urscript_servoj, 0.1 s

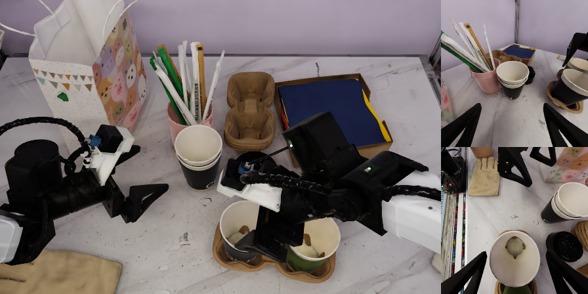R joints 35 70 46 -31 -26 -36, 203 -65 141, 16 65 -74, 98 -18 5, 93. L joints -16 81 19 41 36 12, 299 108 133, 56 -78 -27, -81 -59 2, 92. Camera -104 -30 722, 61 2 -79, 2 -100 -1
servoj([0.6076, 1.2285, 0.7996, -0.5422, -0.4600, -0.6353]) # right
rq_move(2) # right
servoj([-0.2826, 1.4070, 0.3351, 0.7124, 0.6288, 0.2060]) # left
rq_move(2) # left

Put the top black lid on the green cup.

servoj([0.5710, 1.2581, 0.9212, -0.6039, -0.3715, -0.5083]) # right
rq_move(0) # right
rq_move(0) # left
